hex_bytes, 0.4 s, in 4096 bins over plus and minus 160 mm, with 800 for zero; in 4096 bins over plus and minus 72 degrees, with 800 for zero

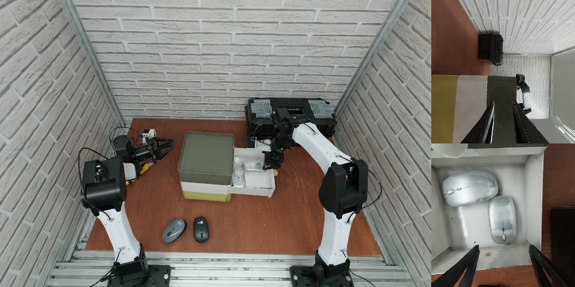R 211 730 522, -29 95 9, 13 -5 99, 76. L -180 696 571, 91 1 42, -1 -100 3, 30. Camera 880, 1 77 64, 100 -1 0

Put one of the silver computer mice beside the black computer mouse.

88F7E98B684B80C84629F800800800800800800AC7
